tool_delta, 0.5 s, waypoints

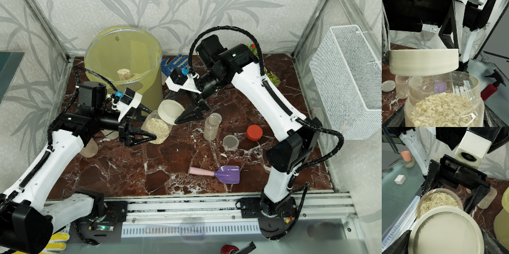R -44 561 350, -81 44 -39, -40 7 91, 79. L -102 602 316, 98 17 -8, -2 -30 -95, 78. Camera 887, 1 89 46, 100 -1 0

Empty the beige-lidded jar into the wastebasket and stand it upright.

R431530477479480509459 L500498499501500499460
